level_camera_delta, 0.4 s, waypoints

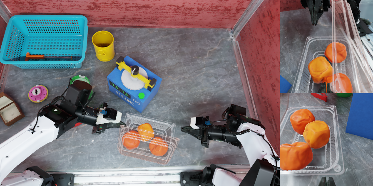R 213 747 173, -87 45 20, 22 0 97, 0. L -23 689 172, 91 39 -16, -18 3 -98, 0. Camera 851, 5 92 39, 100 -6 0

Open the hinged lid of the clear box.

R508503499499500493500 L487493475496495505500
